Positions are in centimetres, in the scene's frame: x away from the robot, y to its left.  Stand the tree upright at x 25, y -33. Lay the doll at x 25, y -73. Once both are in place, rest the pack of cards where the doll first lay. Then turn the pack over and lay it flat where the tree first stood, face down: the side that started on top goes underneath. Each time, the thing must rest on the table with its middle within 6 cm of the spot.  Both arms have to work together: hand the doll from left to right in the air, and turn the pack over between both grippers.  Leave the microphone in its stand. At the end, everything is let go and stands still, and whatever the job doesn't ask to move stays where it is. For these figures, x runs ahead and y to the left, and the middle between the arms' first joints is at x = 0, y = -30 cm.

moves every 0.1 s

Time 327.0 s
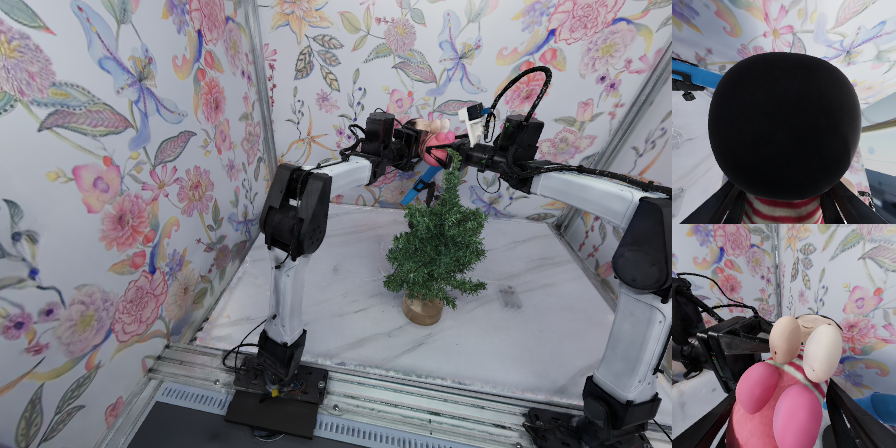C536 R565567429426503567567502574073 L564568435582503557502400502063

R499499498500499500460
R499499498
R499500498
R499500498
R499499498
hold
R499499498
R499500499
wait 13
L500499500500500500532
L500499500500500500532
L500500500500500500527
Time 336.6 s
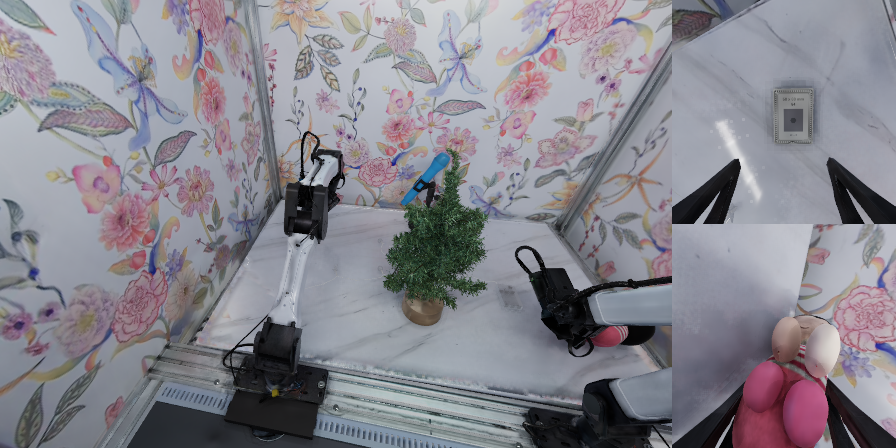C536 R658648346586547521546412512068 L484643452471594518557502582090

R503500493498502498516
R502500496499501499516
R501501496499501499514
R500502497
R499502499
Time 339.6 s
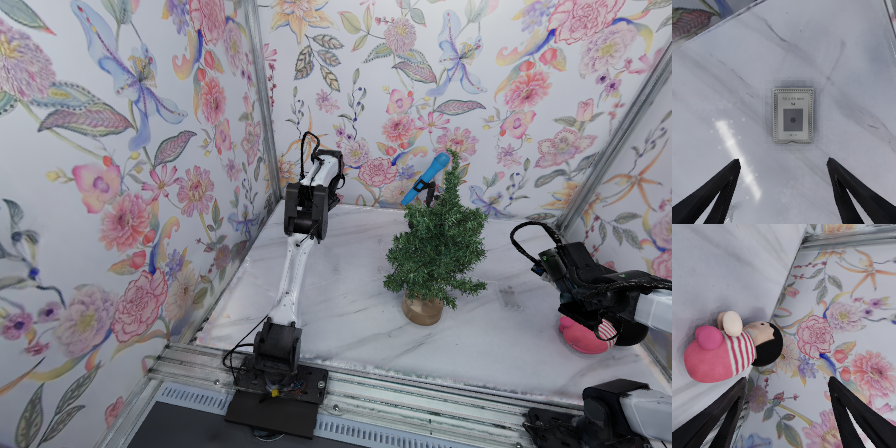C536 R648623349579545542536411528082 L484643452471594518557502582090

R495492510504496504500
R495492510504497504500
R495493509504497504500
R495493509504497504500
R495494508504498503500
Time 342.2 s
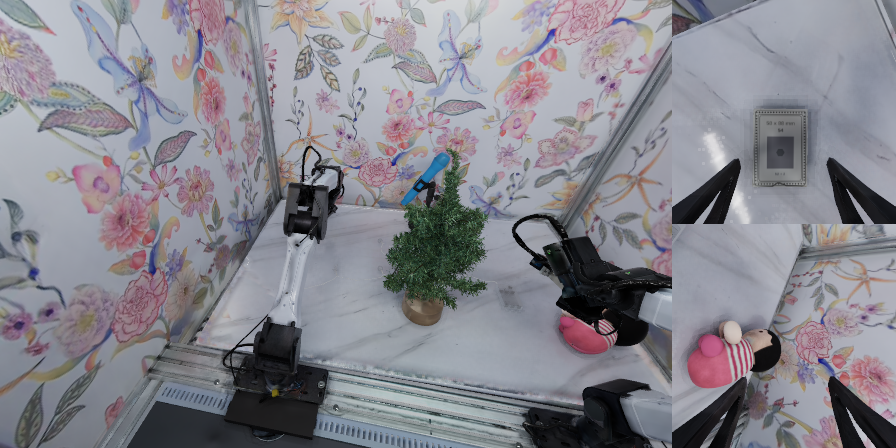C536 R646621351576546546538411526082 L481654460464589527556497583090

L489525502497501505500
L489526501496501504500
L489523501496501504500
L490521500497500504500
L492519500497501504500
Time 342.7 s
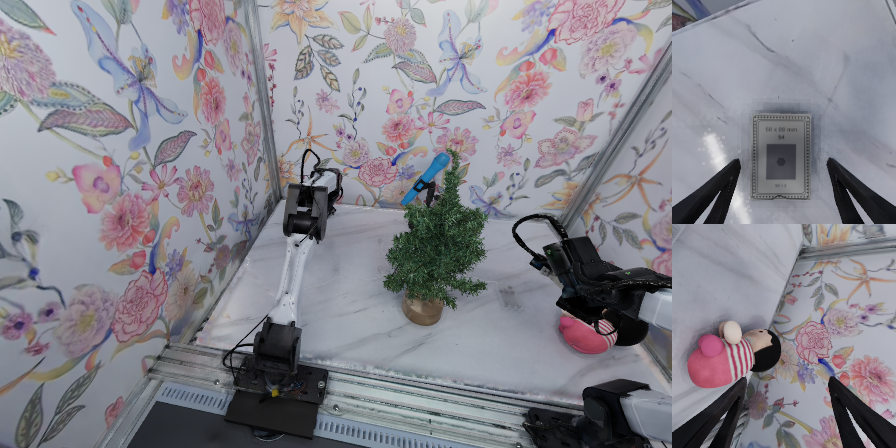C536 R646621351576546546538411526082 L480657460464589527556498583090

L493517500497501504500
L493516500497501504500
L493515500497501504500
L494514500497500503500
L495509500
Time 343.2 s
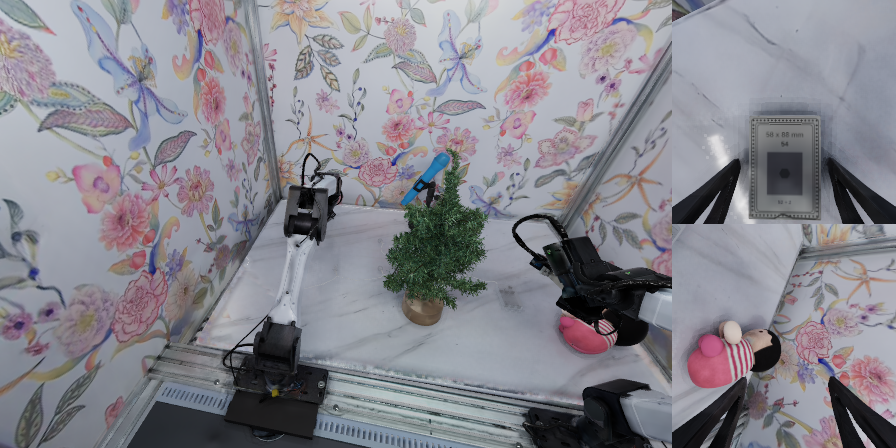C536 R646621351576546546538411526082 L479661460462589525556502583090

L497501502
L498498502
L499498501501500500460
L500498500500500500460
L501499499500500500460
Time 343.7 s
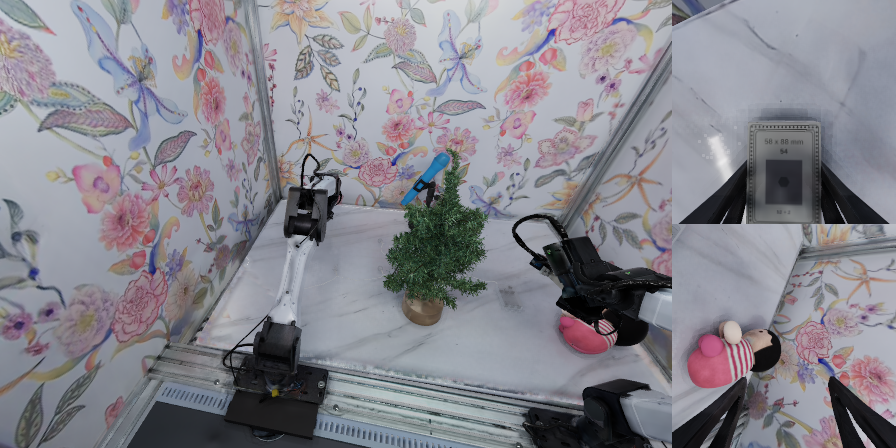C536 R646621351576546546538411526082 L478661460461589525556502583063

L501499499500500500460
L501499499500500500460
L501499499500500500460
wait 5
L500494499
L499489498
L497478494
L495468490500501500490
L489458480500505500490
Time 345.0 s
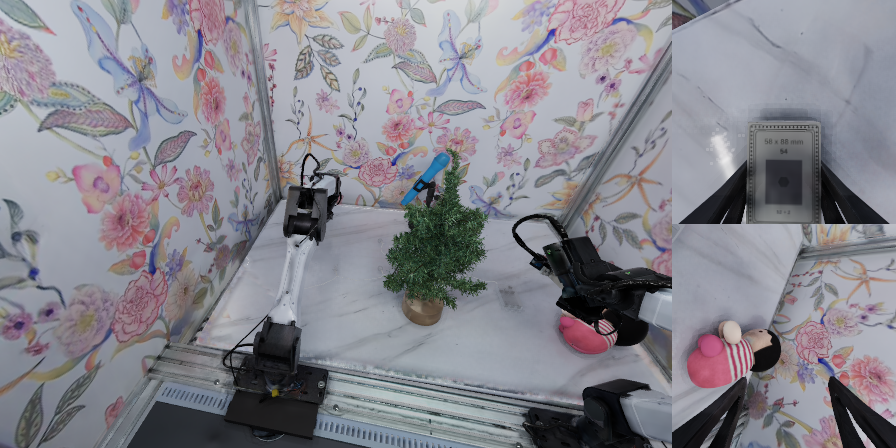C536 R646621351576546546538411526082 L477660458460589522557505582063

L484449474502507499490
L480451472505510499490
L479457477508512497490
L484470483508513497490
L486481484507515496490
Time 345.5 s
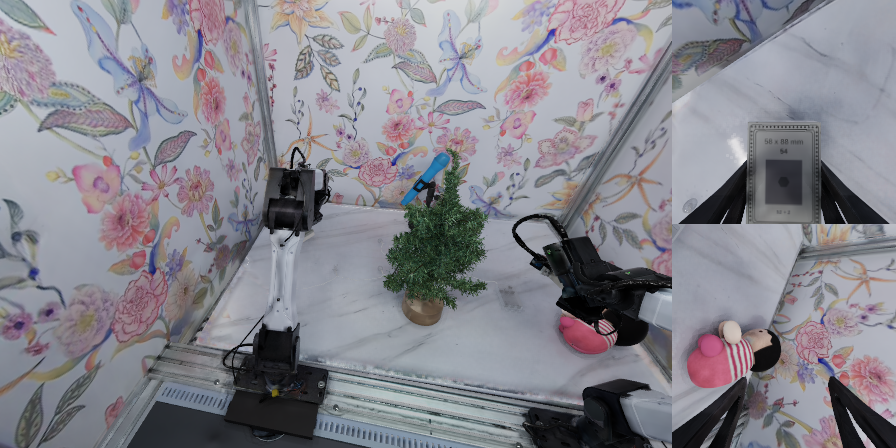C536 R646621351576546546538411526082 L468649441461589523565509576063

L486486484507516496490
L485487479507518496490
L484483480508518496490
L484481482509518496490
L485482484509519496490
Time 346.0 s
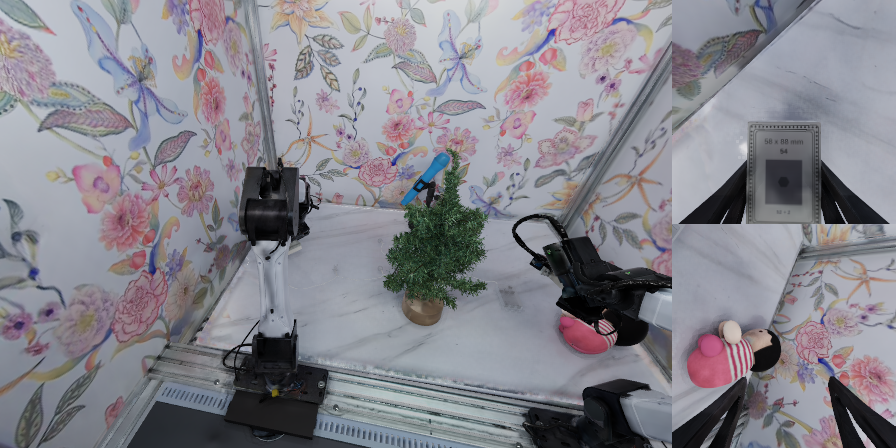C536 R646621351576546546538411526082 L458649425468590528577508564063

L485484482509519497490
L485486481508520497490
L485486481508520497490
L485486481508520497490
L485486481508520497490
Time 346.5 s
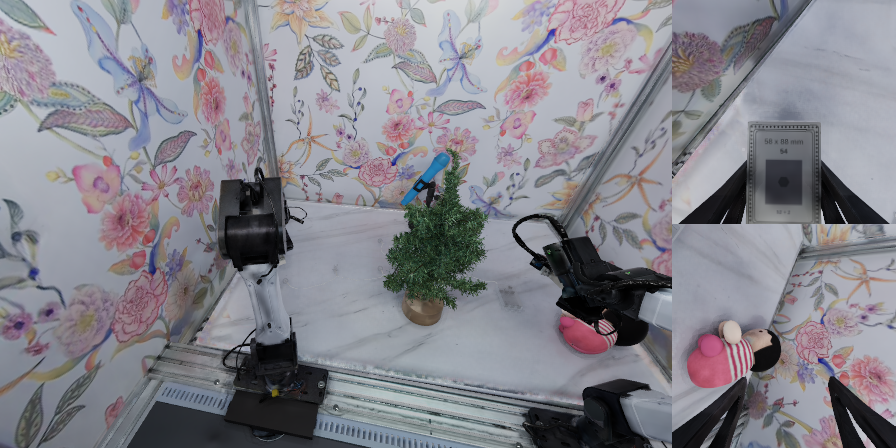C536 R646621351576546546538411526082 L449649409475591533587506549063

L486487481508521498490
L487492481508521498490
L487497481508521498490
L492497490508518498490
L494504495508516498490
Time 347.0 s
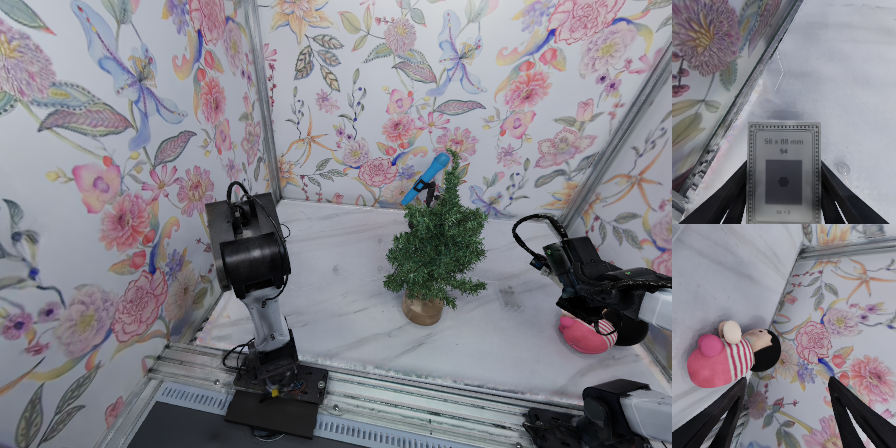C536 R646621351576546546538411526082 L440651394482592535593504536063

L495509498509515499490
L496516501509512499490
L496517505509509500490
L498511515511507500490
L498508518511506500490
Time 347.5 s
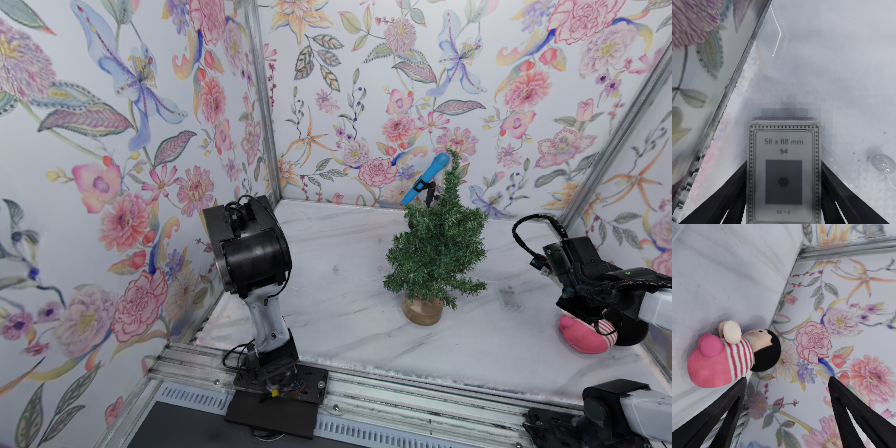C536 R646621351576546546538411526082 L439661389486592537596503528063

L498502518510504500490
L500502515508504499490
L502501512506503498490
L503501509504503498490
L503500508504503498490
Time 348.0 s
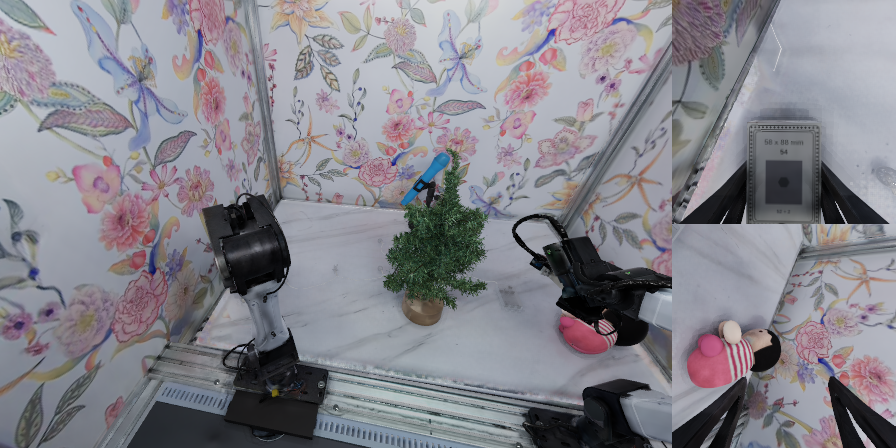C536 R646621351576546546538411526082 L438661391485590542596503527063

L503500507503502498490
L504500507503502498490
L504500507503502497490
L503500506503502497524
L503500506503502498524
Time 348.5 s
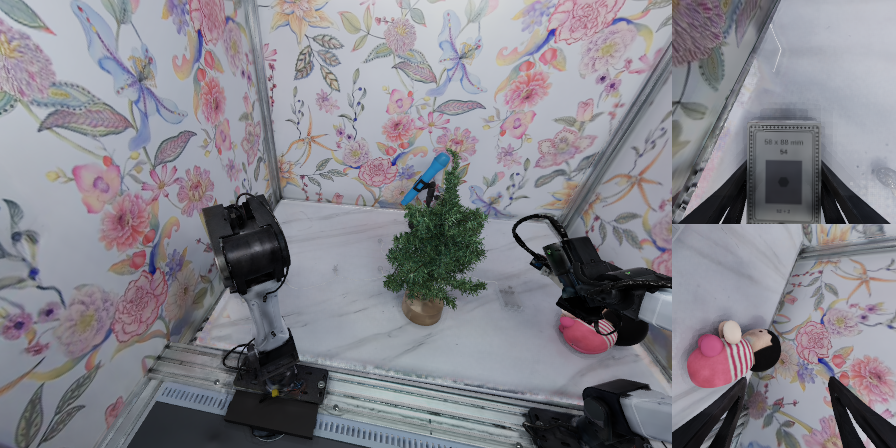C536 R646621351576546546538411526082 L438661392486590542596503526075

L504500506503502498522
L504499504502502498500
L502499503
L501499502
L500495502
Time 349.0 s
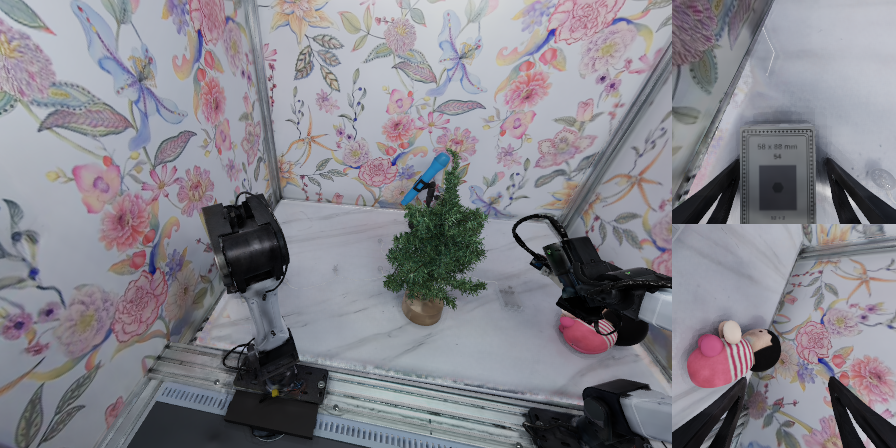C536 R646621351576546546538411526082 L439662393488589544597500525086

L499491501
L499484501497500500500
L499477501494500499500
L498471502489500498500
L497469499484499497500
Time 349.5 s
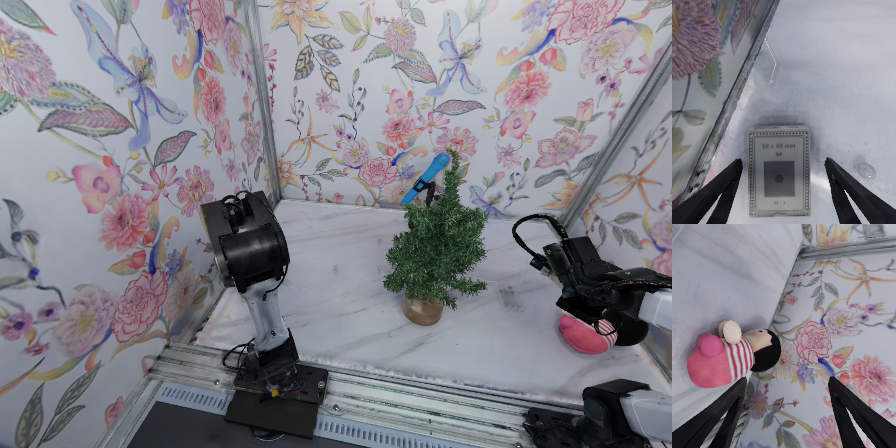C536 R646621351576546546538411526082 L438656395491591540597499524086

L500474494478499496500
L503483487472499494500
L504489481470499494500
L504490478471498494500
L504490478476498496500
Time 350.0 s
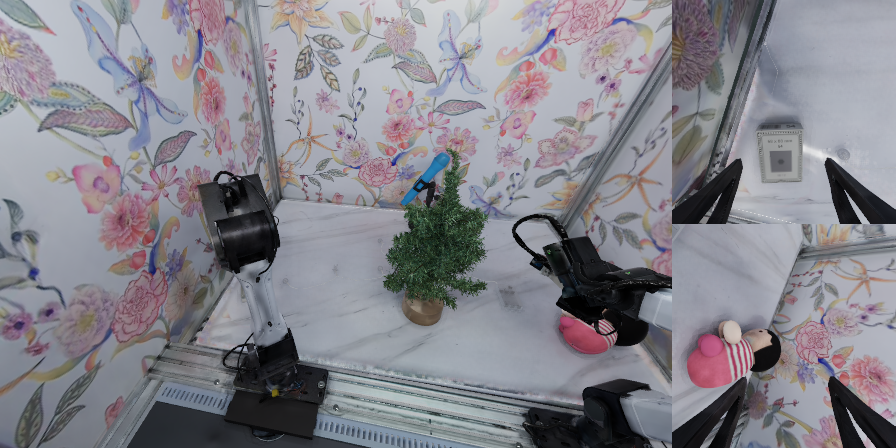C536 R646621351576546546538411526082 L438649397498599517597498523086

L504491479481498498500
L504494482486498499500
L502495485490498500500
L500496489493498501500
L499495493495498502500
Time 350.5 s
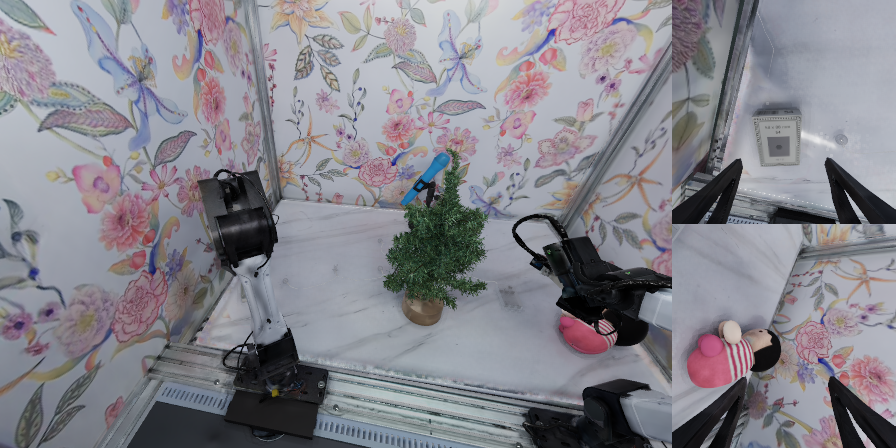C536 R646621351576546546538411526082 L439648393501600506597498523086

L498495495496498502500
L498496497497498502500
L499498497
L500500498
hold
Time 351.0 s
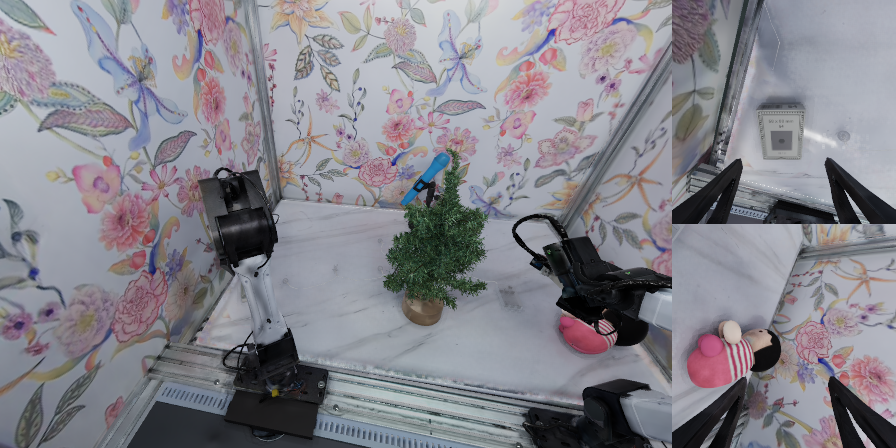C536 R646621351576546546538411526082 L439647392499600502597501525086

hold
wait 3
L499504502
L498508503
L497517504501499500500
L496524505
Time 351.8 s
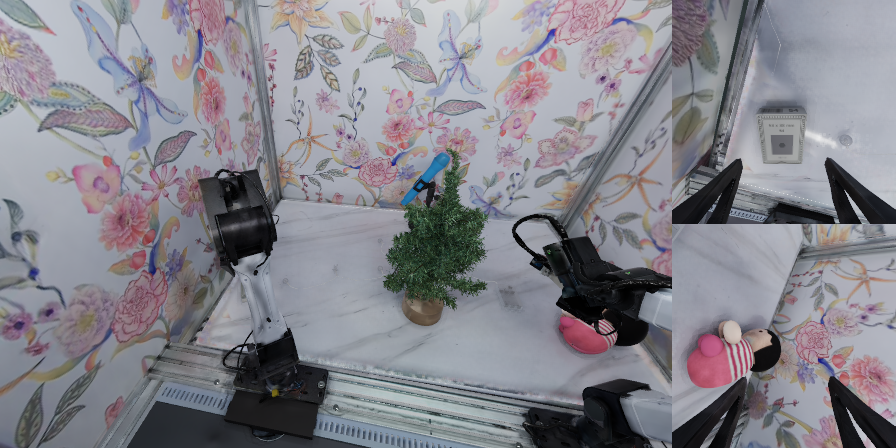C536 R646621351576546546538411526082 L438649393499600502597501525086

L497522503
L498522500
L498520500
L498520500
L498518499
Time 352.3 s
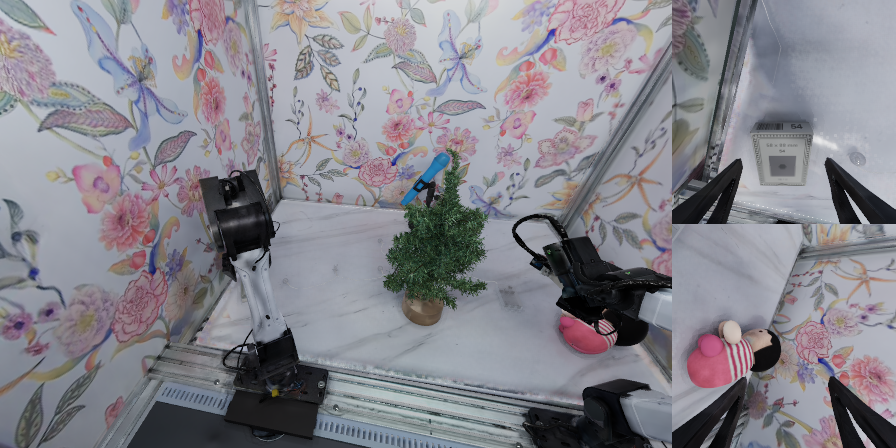C536 R646621351576546546538411526082 L438656395499600502597501525086

L499516498
L499514498
L500515497
L500514496
L501513495
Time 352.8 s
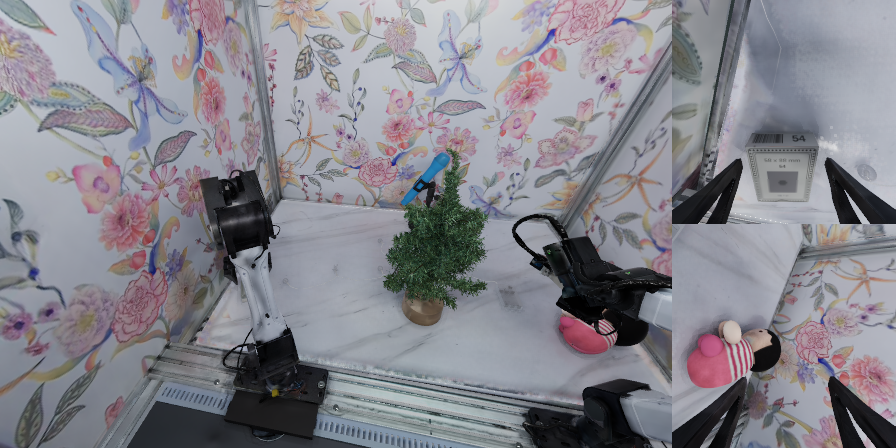C536 R646621351576546546538411526082 L437659395498600503597501525086

L500512495
L500510496
L500508495
L501507495
L501506495
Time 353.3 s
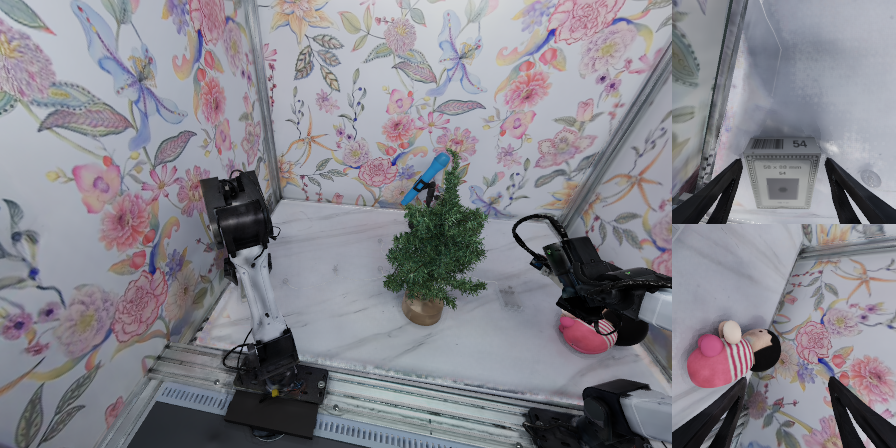C536 R646621351576546546538411526082 L437660396498600504597501525086

L501506494
L501506494
L502505495
L501503498
hold
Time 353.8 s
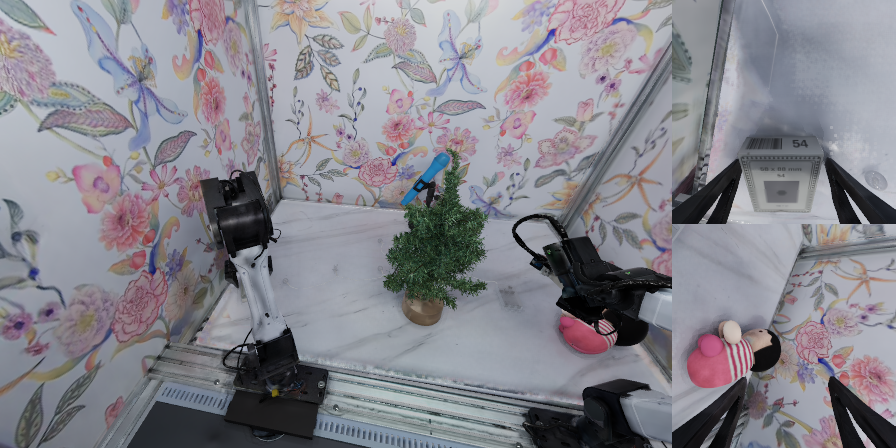C536 R646621351576546546538411526082 L438662394499600503597501525086

hold
L500500499500499500460
L500500499500499500460
L500500499500499500460
L500500499500499500460
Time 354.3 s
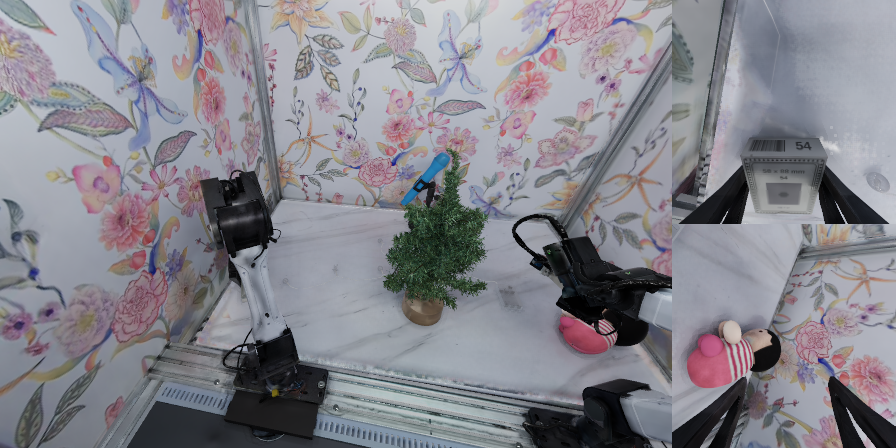C536 R646621351576546546538411526082 L437662394498600503597501525063

L500500499500499499460
L500500499500500499460
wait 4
R499500503500499501500 L501496500
R497499507500498502500 L502492500
R494497515500494504500 L505482503501500500490
R491494523501491506500 L507472506
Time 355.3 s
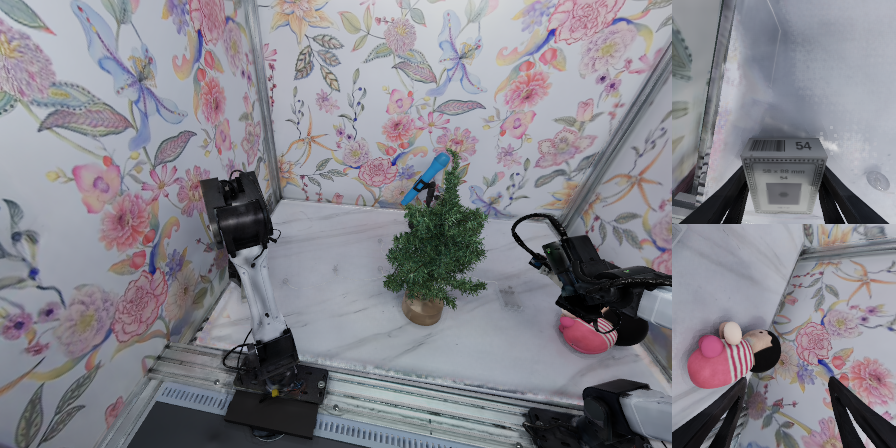C536 R646621353575547546539412527082 L438662394499600501597501526063

R487490533502486508500 L512460514504499501490
R483487541503482509500 L514450524508498502490
R483489536503484507500 L514455524509499503490
R482486538504482506500 L516456524510498502490
R481484539504480506500 L518458524511497502490
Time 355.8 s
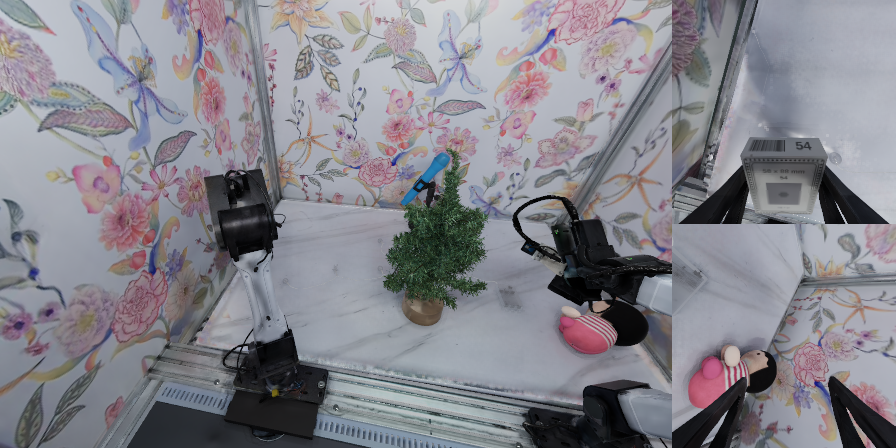C536 R643617363564552556541415532082 L442650399497600506596501528063

R482481541505480506500 L520456527512497501490
R481477542507479505500 L523454532515497501490
R480475542508478503500 L524453534517496501490
R480474542508477502500 L526454534518496501490
R480466545511475500500 L533449537520495500490
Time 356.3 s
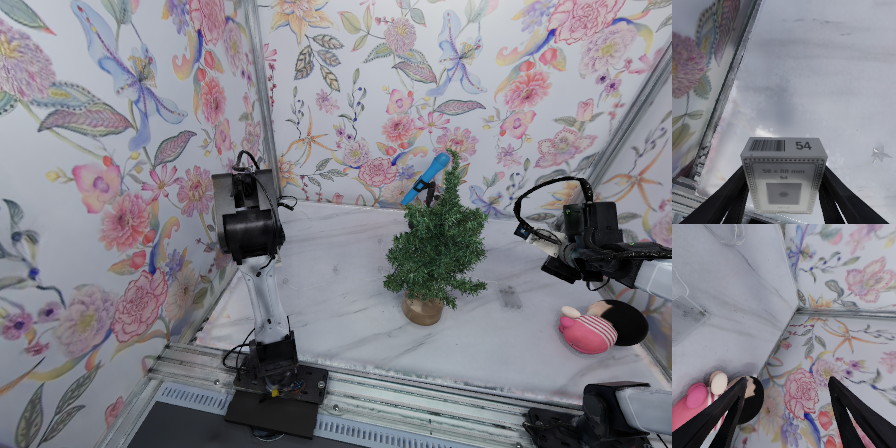C536 R639611376549552570538415536082 L451639408496598518595498531063

R479459548513472498500 L538442541523495498490
R478453548515471496500 L543436542526494497490
R477448547516470494500 L544432541528494495490
R477446543517470491500 L546430537528494493490
R478445540518471489500 L547428534528494491490
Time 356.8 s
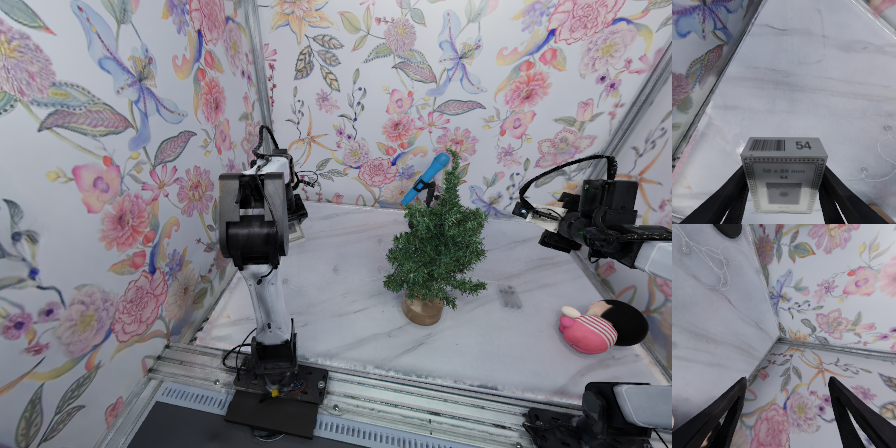C536 R635598391530540587525409534082 L468624419499592539593487534063

R476446536518472488500 L549427530527495489490
R479459526515478491500 L534441523522496491490
R478458524515478491500 L535440521522496490490
R477462522514478492500 L535443520521496489490
R474460524514478493500 L540440522523496488490
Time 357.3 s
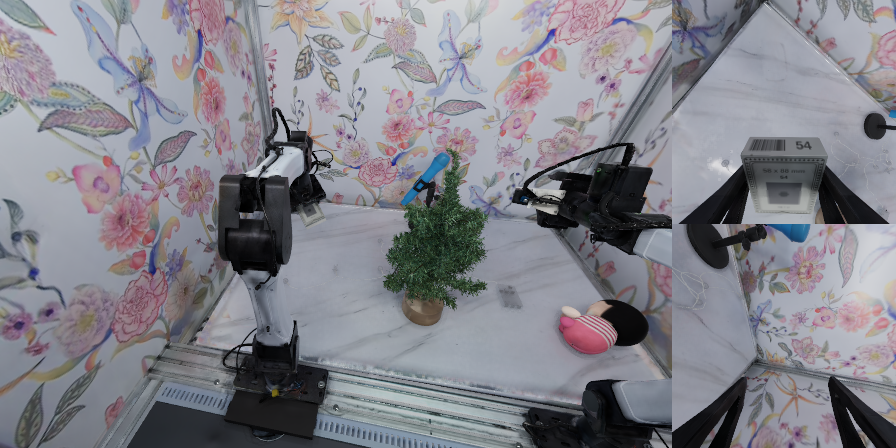C536 R630586400512527596510404526082 L482611424506584553589472535063

R473463522513478494500 L540438522524497488490
R469466520512478496500 L539439523524497486490
R466468520511477497500 L539439524524496485490
R466471518511478498500 L538442524523497485490
R462473517510477499500 L541442525523497484490
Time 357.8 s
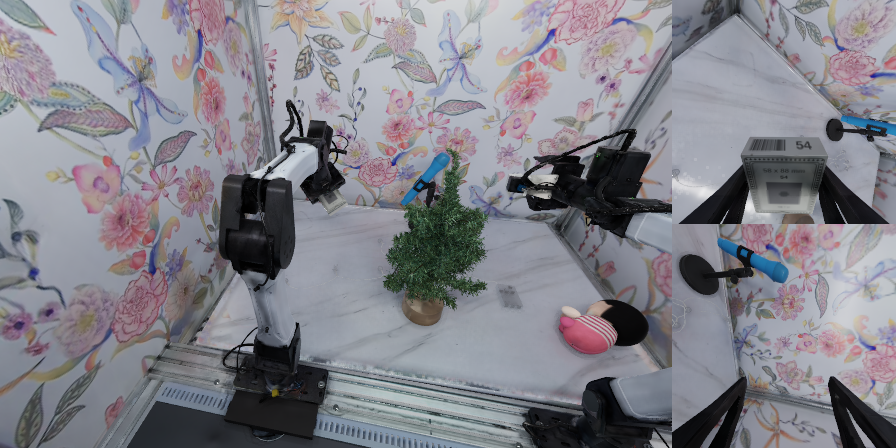C536 R622578408492519598503402519082 L497602429516575565583455532063

R459475516509476499500 L542443527523496483490
R459476515509476500500 L539447527523496484490
R456477513509475500506 L541449528522496482490
R455479511508474500506 L542451528521496481490
R458480509508476500500 L539454525519496482490
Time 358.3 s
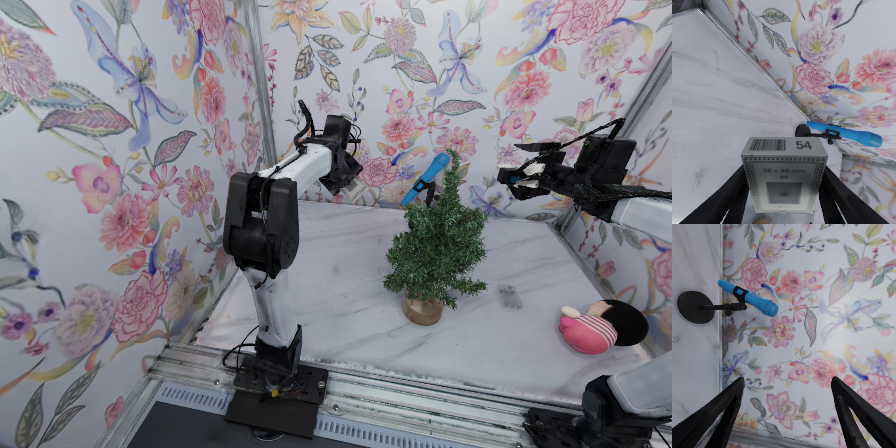C536 R611574415470514594502401515088 L511595435526562574572437528063

R456480507508475500500 L542451523520497481490
R455482506508474500500 L543446521521497479490
R459483504508476500500 L539445519520497480490
R459485503508475500500 L541444516519498479490
R458486501507474500500 L543443514519498477490
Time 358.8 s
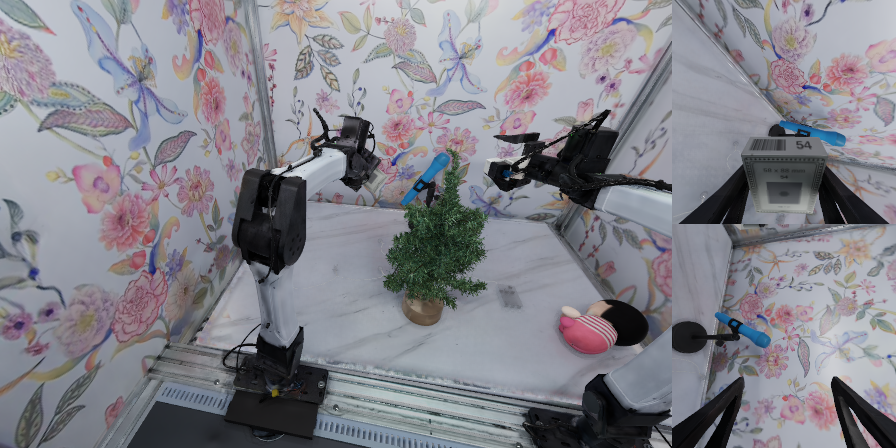C536 R599570419448509585501401512088 L525591438535550579559422523063

R461486500507476500500 L538445512518498479490
R462488497507477500505 L541443508518499477490
R463490495507477500505 L542441506518499475490
R468491495507479500500 L536443505517499478490
R471493495506481500500 L538442502516500476490
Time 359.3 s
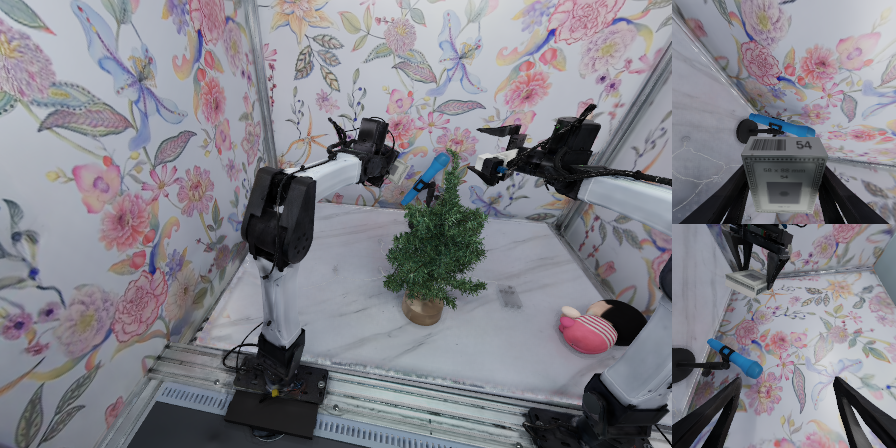C536 R588567421431505572501400508092 L540585439544537582542411518063

R474494494506482500500 L538441500515500475490
R478494495506485499500 L534442500515500477490
R481495495505487499500 L533442498515501477490
R485496494505489499500 L528444498514501478490
R487497495504490499500 L524445497514500479490
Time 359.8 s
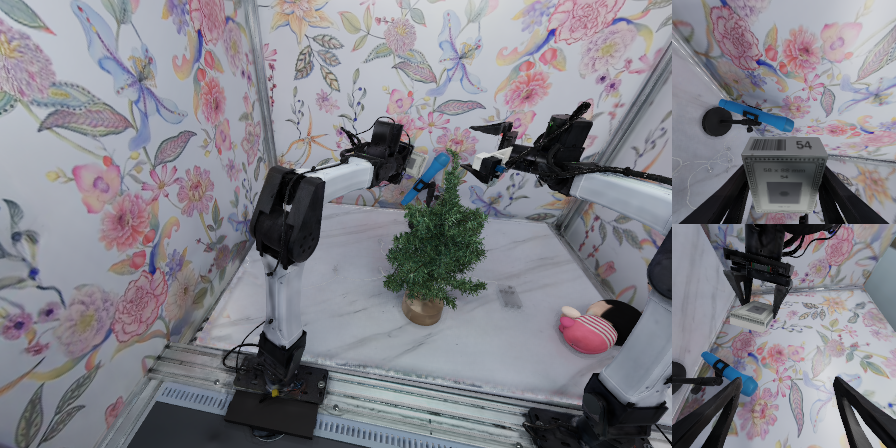C536 R583566421424503564500400506092 L551580438551525583524404514063

R488498495504492499500 L520448497513500482490
R490499496503493499500 L517449497513500483490
R491500496503494499500 L515451497512500485490
R492500496503494499500 L514453497512500486490
R492500497503494500500 L514454496512500486490
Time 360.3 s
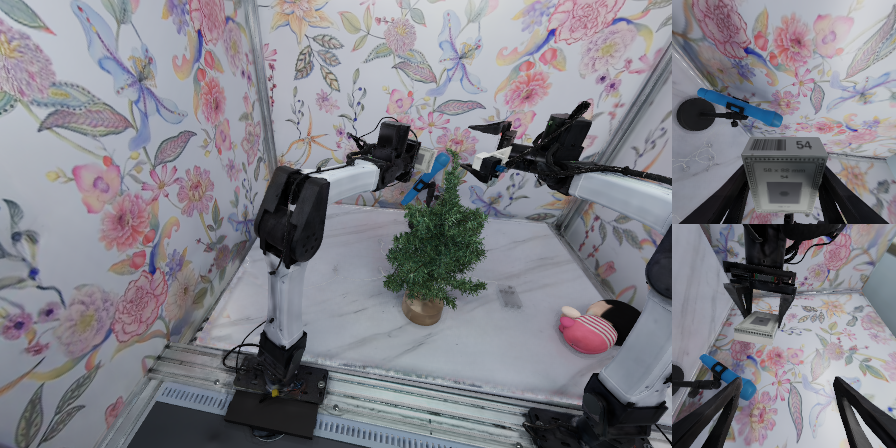C536 R582565420422503563500400505092 L556577437553518583515402512063

R492500497503495500500 L513454496512500487490
R494500498503496500500 L512454496511500487490
R496499498502497499500 L512455496511500487490
R498499499 L510456496511500488490
L508457497511500489490
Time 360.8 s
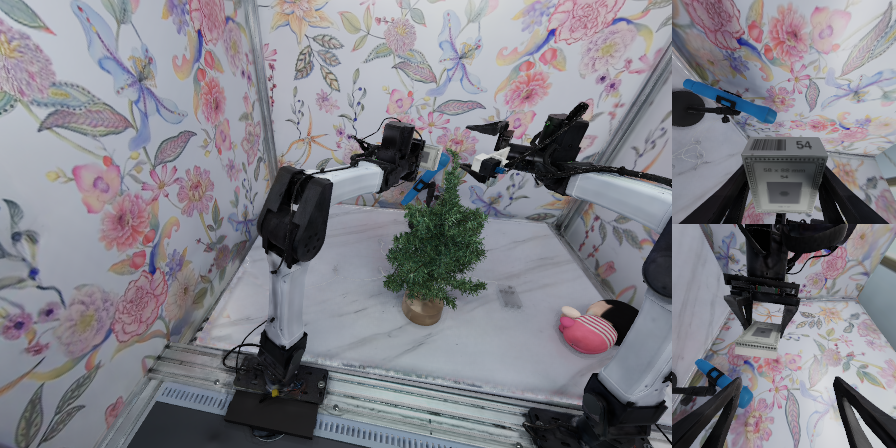C536 R580565420419502559500400502092 L559575436555515583509401511063

L506458497511500491490
R501502500 L505459497511500491490
R501502500 L504460497510500492490
L504460497510500492490
L504464498510500493490
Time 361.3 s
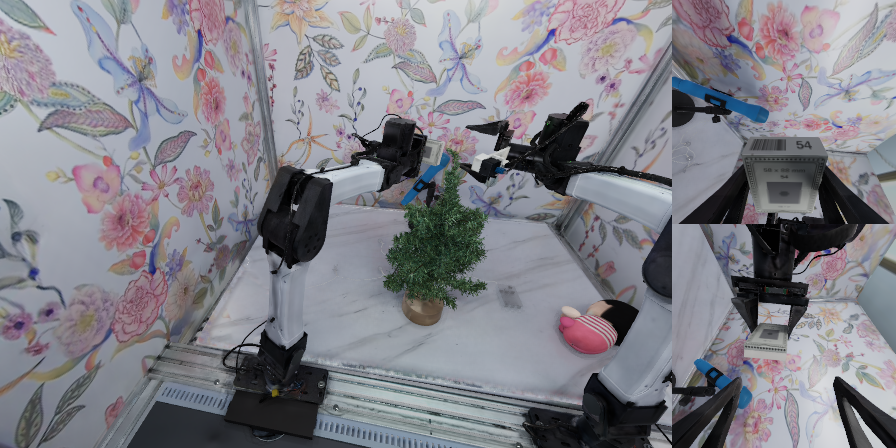C536 R580565420419501559499400502092 L560570436555509583506400507063

R501502500 L503473498508500494490
L501485499504500497490
L500494500
L499498500
hold
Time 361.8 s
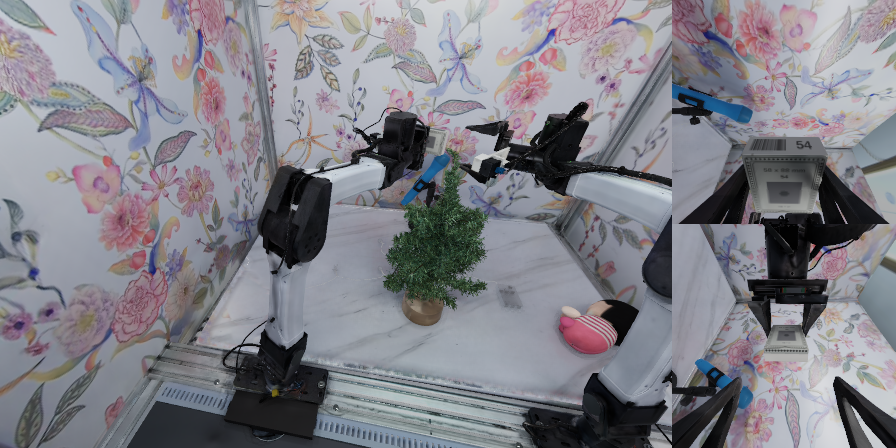C536 R580565420419502559499400502092 L561564436555502583501400502063

L499502500
L499502500
L500502500
L500502500
L499502500
L500502500
L500502500
L500502499
L500502500
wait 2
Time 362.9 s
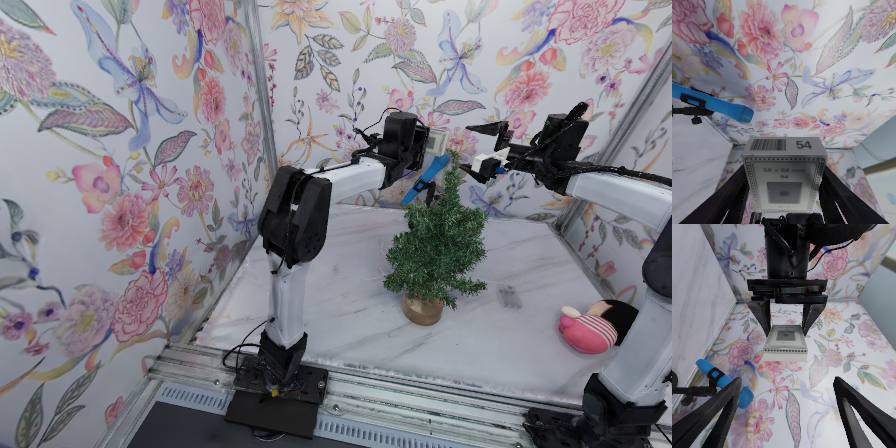C536 R580565420419502559499400503092 L561565436555503583502400502063

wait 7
R495499503
R491499505
R483499511
R476499516
R474499521
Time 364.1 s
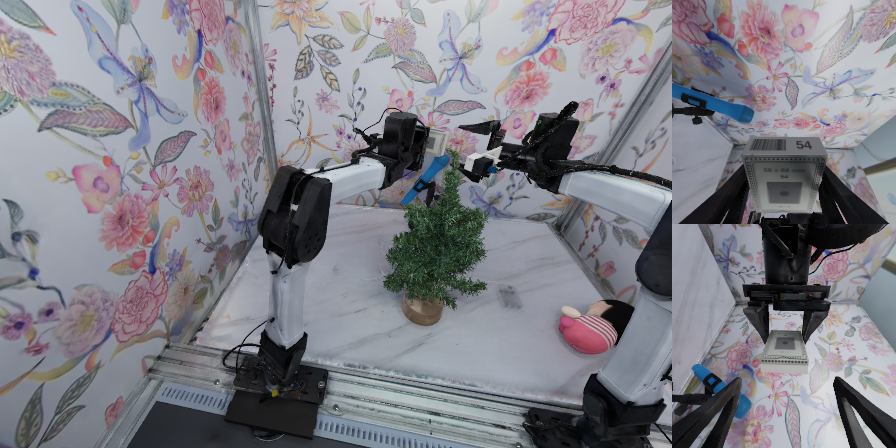C536 R575565421418502558499400502092 L561565436555503583502400502063

R477500521
R483500519
R489499515
R490499513
R490499512
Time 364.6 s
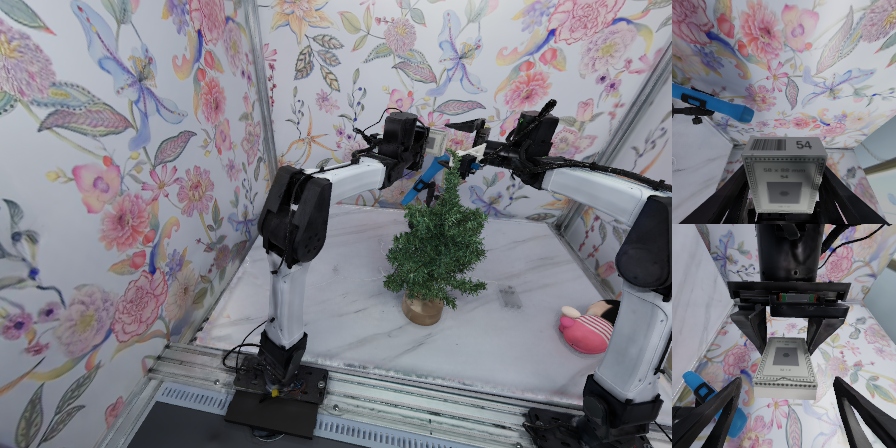C536 R569566426419502558499400503092 L561565436555503583502400502063

R489499511
R490500511
R491500510
R492500510
R491500510
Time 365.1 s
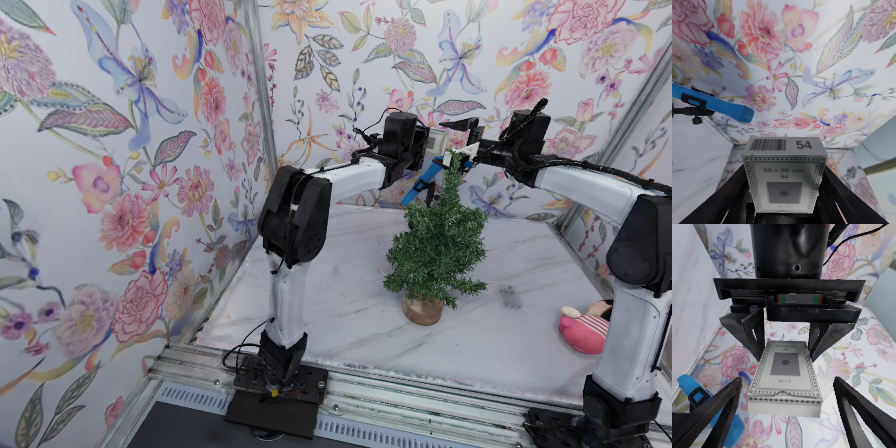C536 R567566428419503558499400503092 L561565436555503583502400502063

R493499508
R494500506
R496500505
R497499505
R497499505
R496499505
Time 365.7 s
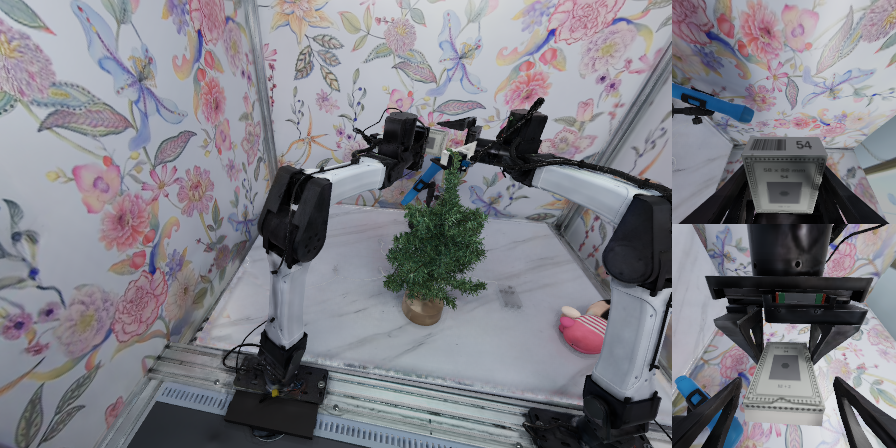C536 R566565429419503559499400502092 L561565436555503583502400502063

R497500504
R498501503
R499501501500500501460
R500499501500500501460
R500499500500500501460
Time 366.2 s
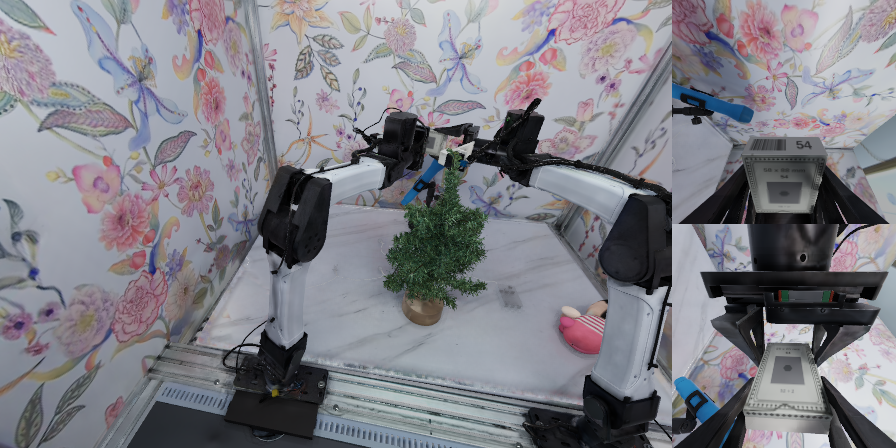C536 R565566430419503559499400503064 L561565436555503583502400502063

R500498500501500501460
R500498500501500501460
R500498500500500501460
hold
hold
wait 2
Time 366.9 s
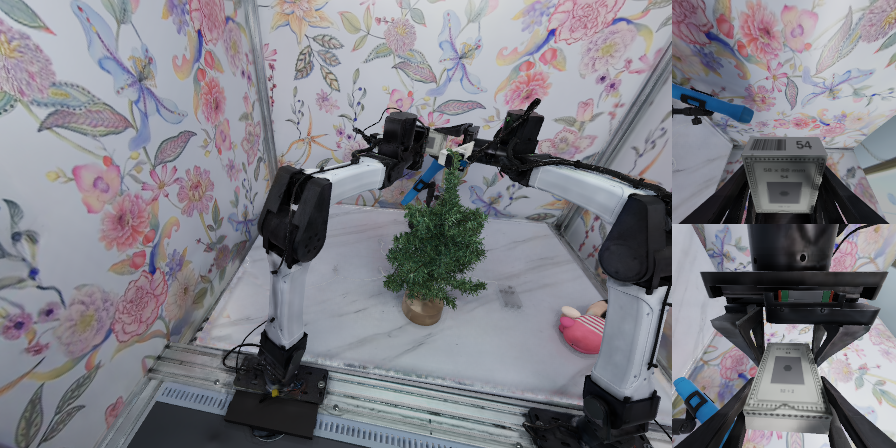C536 R565566430419503559499400503064 L561565436555503583502400502063

hold
hold
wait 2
L500500500500500500531
L500501500500500500531
L500501500500500500527
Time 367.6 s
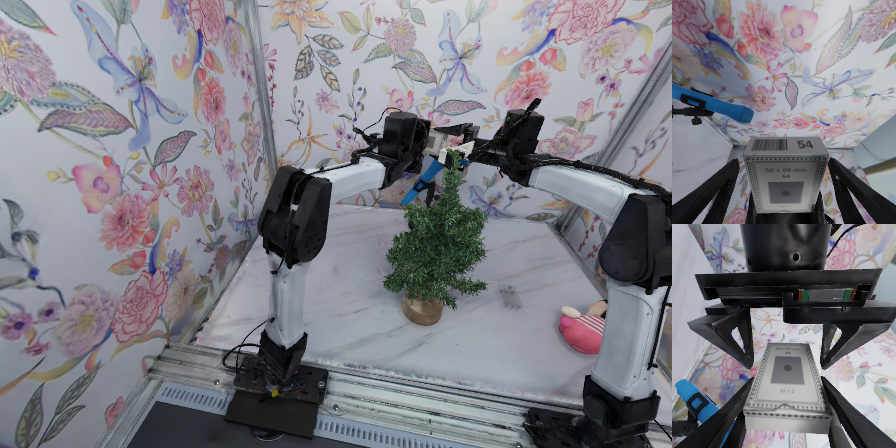C536 R565566430419502559501400505064 L561565436555503583502400502092

hold
R500500499503500498490
R500500499503500498490
R500500499503504498490 L498501497
R500501499502507498490 L497501495500499500500
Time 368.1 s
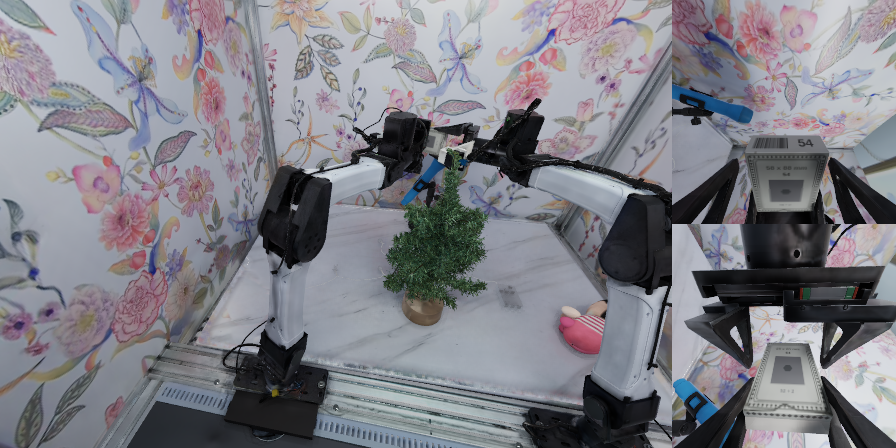C536 R565566431420502560501400504064 L561565436555502583502400502093

R499501498501514498490 L493501488
R499495494502519499490 L489502482500498500500
R501485492504519499490 L486499476500497500500
R505478493505517500490 L486492475501497499500
R509477496506514500490 L486491477502497498500
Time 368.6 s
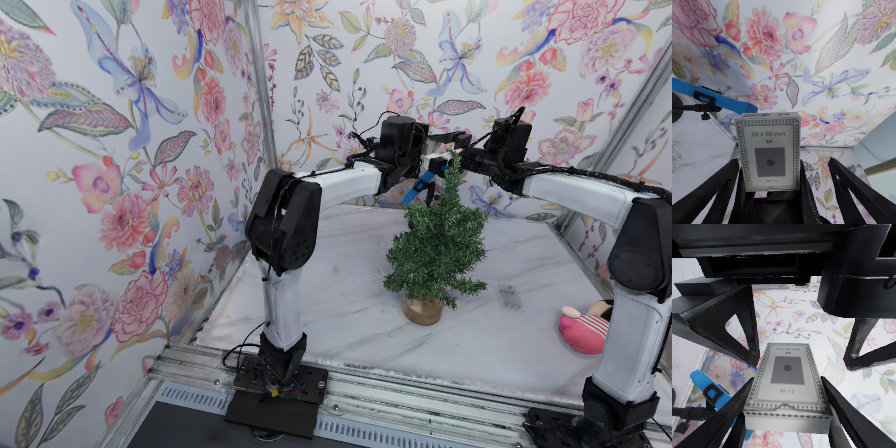C536 R562570431432506573499400507064 L557565429554503584502400502093

R511482497505510500490 L490497486
R508486496500506505490 L492503490
R505486494497503509490 L494506491
R503484492494502512490 L493507489498498501500
R502483491494501513490 L492503488
